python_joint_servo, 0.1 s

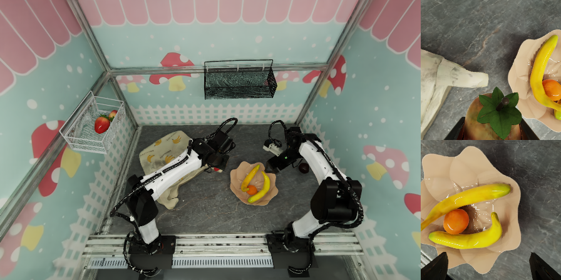R joints -3 92 79 -71 -20 -36, 305 -260 157, 10 32 -94, 57 -79 -22, 82. L joints -47 101 96 -57 -7 -19, 308 0 208, 40 -25 -88, -45 -89 5, 48. Camera -128 43 903, 63 0 -77, -1 -100 -1
right.servo_j([-0.048, 1.612, 1.374, -1.241, -0.343, -0.623])
right.gripper.move(0.082)
left.servo_j([-0.828, 1.769, 1.680, -0.990, -0.120, -0.329])
left.gripper.move(0.048)

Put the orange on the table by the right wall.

right.servo_j([0.066, 1.574, 1.305, -1.267, -0.409, -0.711])
right.gripper.move(0.075)
left.servo_j([-0.774, 1.622, 1.625, -1.000, -0.175, -0.274])
left.gripper.move(0.043)
